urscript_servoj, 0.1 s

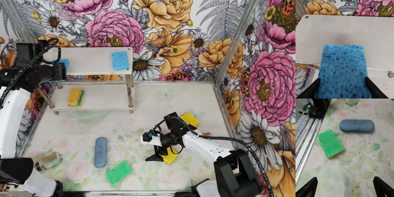R joints 24 78 42 -31 -50 -62, 193 -77 117, -8 80 -60, 99 11 1, 93. L joints -3 90 113 -59 -8 -4, 419 303 396, 81 9 -58, 10 -100 -2, 67. Camera -139 -68 880, 64 -2 -77, -1 -100 1
servoj([0.4263, 1.3593, 0.7351, -0.5484, -0.8695, -1.0771]) # right
rq_move(3) # right
servoj([-0.0529, 1.5714, 1.9767, -1.0265, -0.1379, -0.0685]) # left
rq_move(74) # left

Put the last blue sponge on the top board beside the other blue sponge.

servoj([0.4979, 1.4989, 0.8263, -0.6195, -0.9529, -1.2330]) # right
rq_move(0) # right
servoj([0.0317, 1.7014, 2.1610, -1.0151, 0.0076, 0.0059]) # left
rq_move(108) # left
